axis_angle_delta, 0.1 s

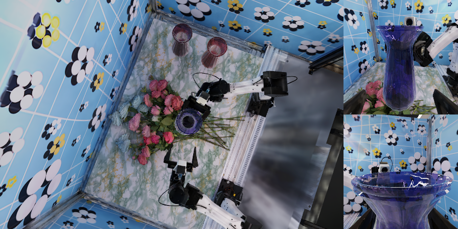R 351 -11 371, 17 91 38, 98 -17 -1, 68. L 331 101 339, 18 -98 1, -98 -18 1, 93. Camera 405 40 1210, 2 -6 -100, -93 -36 0

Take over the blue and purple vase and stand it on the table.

right position: -0.1 0.0 0.0; rotation: -0.51 -0.46 0.73 0.4; gripper: 5.8
left position: 0.3 -0.4 0.0; rotation: 0.01 0.03 -1.00 1.8
